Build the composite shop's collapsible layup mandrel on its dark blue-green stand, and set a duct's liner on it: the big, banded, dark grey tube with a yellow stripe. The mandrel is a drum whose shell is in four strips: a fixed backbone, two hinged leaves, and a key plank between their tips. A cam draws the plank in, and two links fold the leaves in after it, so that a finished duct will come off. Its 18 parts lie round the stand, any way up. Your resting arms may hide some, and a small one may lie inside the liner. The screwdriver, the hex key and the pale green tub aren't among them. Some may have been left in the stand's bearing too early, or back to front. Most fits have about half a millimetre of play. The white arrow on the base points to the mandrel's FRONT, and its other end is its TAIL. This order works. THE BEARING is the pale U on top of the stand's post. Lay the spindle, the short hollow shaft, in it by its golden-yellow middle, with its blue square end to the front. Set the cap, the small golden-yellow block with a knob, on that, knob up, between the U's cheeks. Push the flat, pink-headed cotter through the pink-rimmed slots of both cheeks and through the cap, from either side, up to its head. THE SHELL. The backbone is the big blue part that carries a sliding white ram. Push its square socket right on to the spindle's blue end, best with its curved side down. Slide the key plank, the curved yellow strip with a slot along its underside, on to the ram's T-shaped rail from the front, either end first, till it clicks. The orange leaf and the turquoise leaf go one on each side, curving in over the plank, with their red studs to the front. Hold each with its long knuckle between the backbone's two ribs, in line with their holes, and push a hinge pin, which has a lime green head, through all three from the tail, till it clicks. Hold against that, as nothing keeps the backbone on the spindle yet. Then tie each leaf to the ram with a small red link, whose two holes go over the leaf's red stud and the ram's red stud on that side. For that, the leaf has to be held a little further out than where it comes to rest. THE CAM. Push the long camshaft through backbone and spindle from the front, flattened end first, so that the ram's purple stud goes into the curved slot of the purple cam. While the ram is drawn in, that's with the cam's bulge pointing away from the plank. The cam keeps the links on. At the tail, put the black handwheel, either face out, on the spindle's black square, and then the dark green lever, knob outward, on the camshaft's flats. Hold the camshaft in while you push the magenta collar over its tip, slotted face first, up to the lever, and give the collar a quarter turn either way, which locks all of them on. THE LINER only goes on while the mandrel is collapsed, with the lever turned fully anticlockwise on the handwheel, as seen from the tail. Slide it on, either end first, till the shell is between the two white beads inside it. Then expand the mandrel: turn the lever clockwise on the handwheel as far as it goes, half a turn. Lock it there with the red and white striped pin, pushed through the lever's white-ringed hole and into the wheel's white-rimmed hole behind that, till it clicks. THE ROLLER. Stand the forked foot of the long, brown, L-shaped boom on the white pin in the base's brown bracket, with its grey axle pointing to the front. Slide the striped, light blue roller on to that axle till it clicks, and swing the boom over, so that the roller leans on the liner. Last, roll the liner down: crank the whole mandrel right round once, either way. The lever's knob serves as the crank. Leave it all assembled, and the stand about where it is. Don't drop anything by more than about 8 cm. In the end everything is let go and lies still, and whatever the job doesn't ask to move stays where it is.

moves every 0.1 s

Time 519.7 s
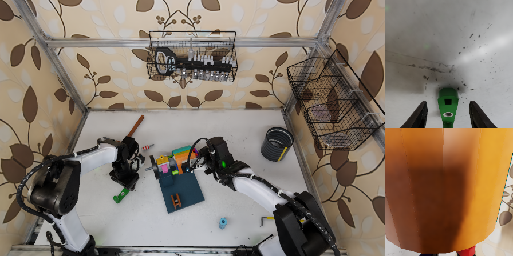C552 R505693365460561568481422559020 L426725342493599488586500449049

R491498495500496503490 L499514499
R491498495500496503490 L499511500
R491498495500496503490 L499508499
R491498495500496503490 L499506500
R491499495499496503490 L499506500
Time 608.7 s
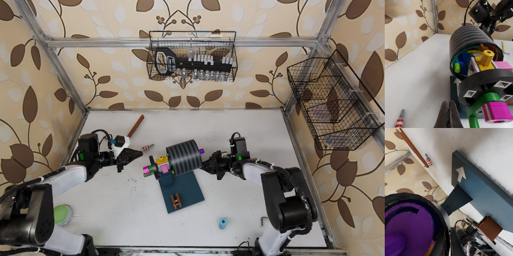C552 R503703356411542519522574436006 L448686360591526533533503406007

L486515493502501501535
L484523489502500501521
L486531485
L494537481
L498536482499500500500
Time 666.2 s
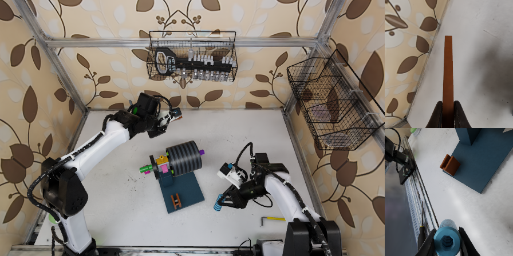C552 R522697317423563494543558569026 L466675390520575563536554424012

R499491508482515504490 L506466460503513517490
R499491508483514504490 L503469460503512516490
R499490509482514504490 L502469459503513516490
R499490509481515504490 L501470458504513517490
R499491508482514504490 L499473462503512516490
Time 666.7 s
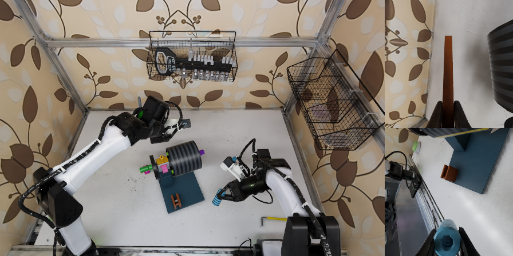C552 R521693321419559496550571550026 L473666376519576562512561422012

R499491509481514504490 L499475460504513516490
R499490510480515505490 L497476458504514517490
R500492509483513504490 L494480463503511516490
R500491510481514504490 L494482461503513517490
R501490511479515505490 L494483460503514519490
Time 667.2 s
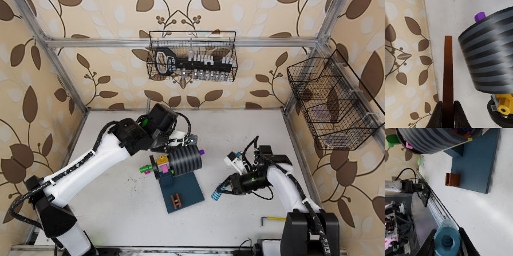C552 R521689324416555498552581528026 L478660362517576562487564425012

R501492509483513504490 L491487468502511516490
R501491510482514505490 L491487466502512517490
R501490511480515505490 L490489465503513518490
R502487514478517506490 L489493462503515522490
R503487516476517506490 L491496459503517524490
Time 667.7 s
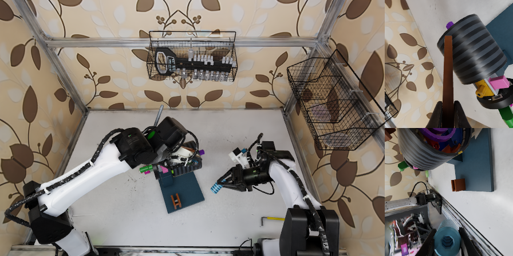C552 R521684329413550502550587502026 L481659349515578561461561431012

R503487516475518507490 L488502463502516526490
R503487516474518507490 L485507467502515527490
R503487515474518507490 L484512471502514528490
R504487516474517507490 L484517474502514530490
R505487517474517508490 L484525477501513532490
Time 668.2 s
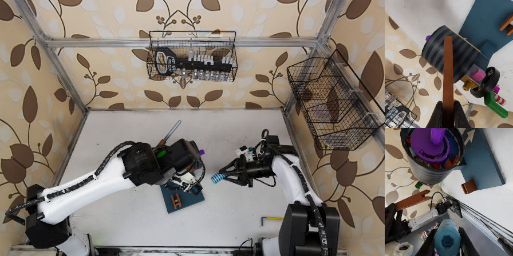C552 R523678334411544508540586469026 L483661336508578562434550445012

R505487517473517508490 L484531479501513533490
R503488515475517507490 L485537482500512534490
R500489514476515507490 L486540484500512535490
R496493509483511505490 L486539486500511534490
R493494505490507503490 L485537488500510532490
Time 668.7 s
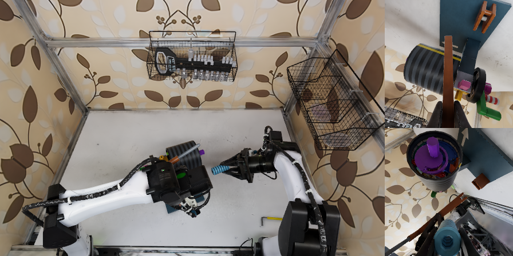C552 R523674338409540512526576440026 L485674329494578562414527457012

R493496502496504502490 L483527492500507526490
R494498500 L482522495500505522490
R497501500 L482518496500504520490
R498504500 L483519496500504519490
R499505499 L484519496500504518490
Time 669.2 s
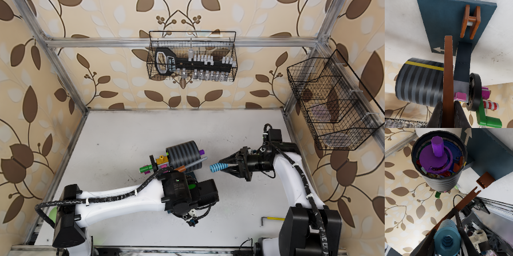C552 R522672339409539513523575438026 L485682326486577562409514462012

R499505499 L483516497500503517490
R499504499 L483513498500502514490
L484512499500502513490
L484512499500502513490
L485512499500502513490
